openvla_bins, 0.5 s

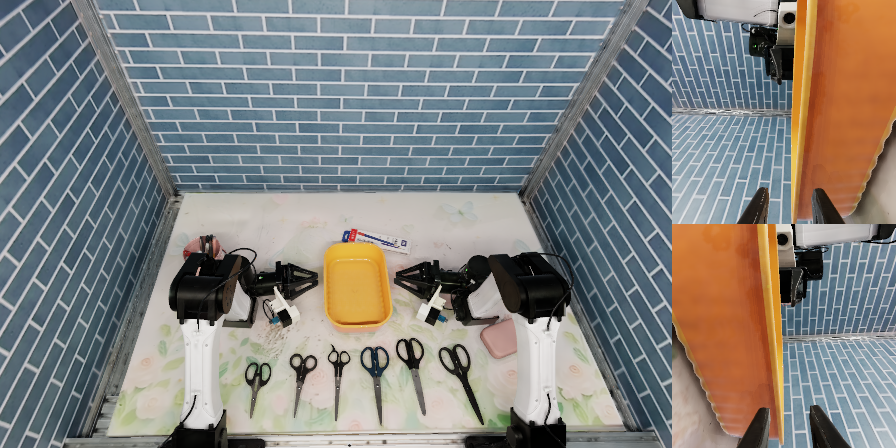R 163 137 948, -99 -9 5, 1 -65 -76, 23. L -58 140 944, 99 -9 10, -2 65 76, 26. Camera 887, 2 -64 -77

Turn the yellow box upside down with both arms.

120 126 130 128 120 120 64 140 127 129 128 138 139 74
